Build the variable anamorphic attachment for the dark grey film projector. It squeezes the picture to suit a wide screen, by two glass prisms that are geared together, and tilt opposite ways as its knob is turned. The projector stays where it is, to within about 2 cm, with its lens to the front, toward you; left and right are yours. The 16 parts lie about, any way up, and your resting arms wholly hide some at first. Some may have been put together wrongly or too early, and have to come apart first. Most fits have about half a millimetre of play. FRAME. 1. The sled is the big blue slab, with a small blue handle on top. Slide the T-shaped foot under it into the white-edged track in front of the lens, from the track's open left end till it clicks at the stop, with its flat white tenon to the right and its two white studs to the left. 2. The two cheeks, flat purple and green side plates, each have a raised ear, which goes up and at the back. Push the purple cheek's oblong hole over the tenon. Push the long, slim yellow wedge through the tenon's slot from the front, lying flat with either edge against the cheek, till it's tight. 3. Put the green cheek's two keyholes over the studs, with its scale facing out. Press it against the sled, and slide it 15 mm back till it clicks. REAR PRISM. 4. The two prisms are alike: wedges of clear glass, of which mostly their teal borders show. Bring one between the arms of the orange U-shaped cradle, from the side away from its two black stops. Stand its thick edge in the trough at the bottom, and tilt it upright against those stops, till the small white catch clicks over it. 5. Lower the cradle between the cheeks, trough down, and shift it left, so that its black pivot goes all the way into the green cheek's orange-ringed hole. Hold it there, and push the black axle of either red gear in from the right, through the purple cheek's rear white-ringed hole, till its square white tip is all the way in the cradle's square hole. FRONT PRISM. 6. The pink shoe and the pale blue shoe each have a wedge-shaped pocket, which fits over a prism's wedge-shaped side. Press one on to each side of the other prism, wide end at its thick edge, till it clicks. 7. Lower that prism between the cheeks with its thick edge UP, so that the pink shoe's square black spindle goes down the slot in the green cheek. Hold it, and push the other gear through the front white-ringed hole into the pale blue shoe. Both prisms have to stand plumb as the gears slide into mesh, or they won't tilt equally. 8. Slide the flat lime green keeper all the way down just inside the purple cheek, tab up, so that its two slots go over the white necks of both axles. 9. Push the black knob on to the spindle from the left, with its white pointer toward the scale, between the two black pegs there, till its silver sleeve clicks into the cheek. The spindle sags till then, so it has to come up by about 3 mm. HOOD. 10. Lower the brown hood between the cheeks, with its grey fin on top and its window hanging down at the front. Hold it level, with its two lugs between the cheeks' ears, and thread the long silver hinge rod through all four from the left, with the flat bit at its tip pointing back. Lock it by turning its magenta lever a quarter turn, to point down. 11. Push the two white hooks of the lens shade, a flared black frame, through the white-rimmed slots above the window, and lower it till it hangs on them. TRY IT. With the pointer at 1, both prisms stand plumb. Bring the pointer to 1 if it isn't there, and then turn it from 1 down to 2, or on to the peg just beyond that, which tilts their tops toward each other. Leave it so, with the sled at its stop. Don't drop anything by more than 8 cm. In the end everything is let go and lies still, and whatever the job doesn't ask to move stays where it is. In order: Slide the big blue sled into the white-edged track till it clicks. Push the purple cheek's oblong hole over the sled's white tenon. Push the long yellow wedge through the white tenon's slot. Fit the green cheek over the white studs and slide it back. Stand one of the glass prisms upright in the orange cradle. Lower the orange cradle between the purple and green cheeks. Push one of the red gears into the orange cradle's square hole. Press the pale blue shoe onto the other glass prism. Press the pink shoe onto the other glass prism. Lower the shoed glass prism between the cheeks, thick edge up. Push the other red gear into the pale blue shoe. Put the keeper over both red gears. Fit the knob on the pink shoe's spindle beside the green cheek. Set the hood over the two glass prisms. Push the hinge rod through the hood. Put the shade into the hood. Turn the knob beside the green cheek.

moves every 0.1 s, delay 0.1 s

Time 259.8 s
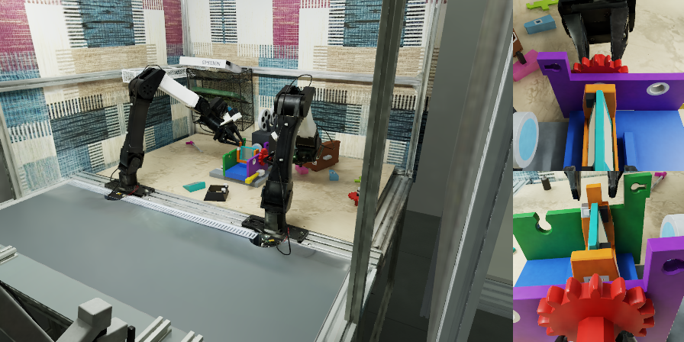C522 R511622585415528544548511587034 L487612599578545456450502413028

R500497500
R500497500
hold
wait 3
R513497495497501500500 L488495505499498502500
R526494490495502500500 L477490509497497505500
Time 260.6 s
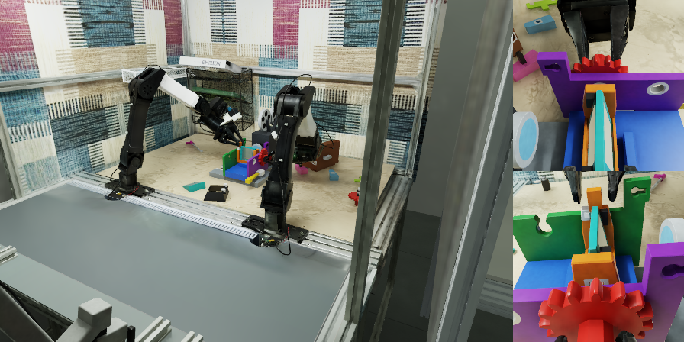C522 R511621585415528544549510587034 L487612599578545456450502413028

R532492493488504500500 L474490501494495511500
R528495495482504501500 L474488493493494514500
R519504495475505502500 L478488483493493517500
R514511495470505503500 L478491481492492520500
R515512495468507503540 L478496479492490522540
